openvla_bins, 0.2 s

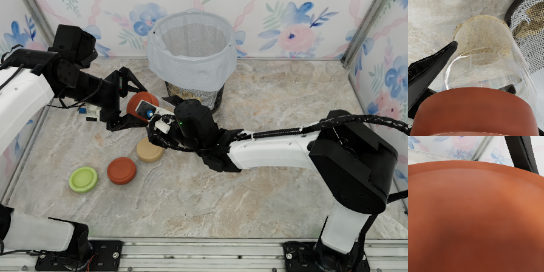R -122 -57 693, -67 -41 62, 50 -86 -3, 84. L -151 -70 632, 66 20 72, -10 -93 35, 88. Camera 714, 0 -56 -83

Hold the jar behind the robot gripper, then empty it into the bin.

129 127 129 128 129 129 185 119 129 118 129 131 133 189
